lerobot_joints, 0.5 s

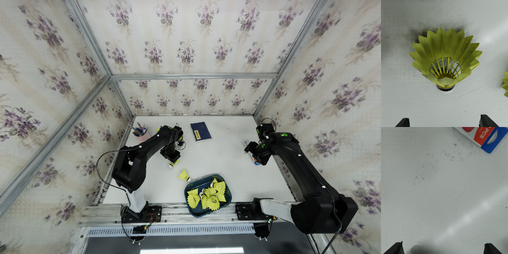R joints -2 76 70 -73 0 44, 248 -308 164, 19 0 -98, -70 -70 -13, 67. L joints -27 106 82 -74 -1 10, 274 168 82, -13 9 -99, -59 -80 0, 58. Camera -58 53 791, 65 -2 -76, -2 -100 1
{"right_j1.pos": -1.7, "right_j2.pos": 76.2, "right_j3.pos": 69.5, "right_j4.pos": -73.0, "right_j5.pos": 0.3, "right_j6.pos": 43.9, "right_grip.pos": 75, "left_j1.pos": -27.4, "left_j2.pos": 106.5, "left_j3.pos": 82.1, "left_j4.pos": -74.1, "left_j5.pos": -1.0, "left_j6.pos": 9.7, "left_grip.pos": 65}

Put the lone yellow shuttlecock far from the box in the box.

{"right_j1.pos": -1.7, "right_j2.pos": 76.2, "right_j3.pos": 69.5, "right_j4.pos": -73.0, "right_j5.pos": 0.3, "right_j6.pos": 43.9, "right_grip.pos": 76, "left_j1.pos": -27.5, "left_j2.pos": 107.8, "left_j3.pos": 73.5, "left_j4.pos": -63.6, "left_j5.pos": -1.0, "left_j6.pos": 9.2, "left_grip.pos": 65}
